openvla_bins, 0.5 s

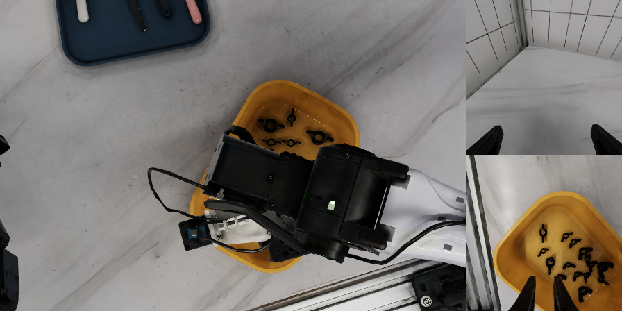R 42 72 652, -19 19 96, -25 -96 14, 21. L -388 -30 689, -56 -70 44, 79 -61 5, 92. Camera 772, -1 -15 -99

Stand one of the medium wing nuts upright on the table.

123 133 141 128 128 129 75 128 128 128 128 128 128 255
